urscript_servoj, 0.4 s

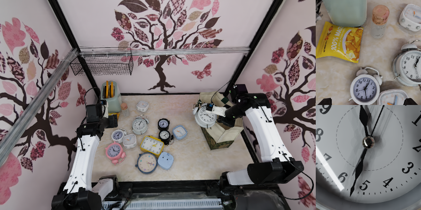R joints 0 83 96 -88 -8 -62, 275 -278 280, 26 14 -96, 88 -45 17, 5. L joints 7 65 63 -45 2 2, 317 332 250, 69 4 -72, 6 -100 0, 70. Camera -116 60 891, 64 -1 -77, -2 -100 -1
servoj([0.0077, 1.4429, 1.6742, -1.5396, -0.1354, -1.0907]) # right
rq_move(242) # right
servoj([0.1266, 1.1284, 1.0920, -0.7801, 0.0413, 0.0310]) # left
rq_move(59) # left

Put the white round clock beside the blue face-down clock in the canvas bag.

servoj([-0.1842, 1.5565, 1.8635, -1.5431, -0.1846, -1.1395]) # right
rq_move(255) # right
rq_move(57) # left
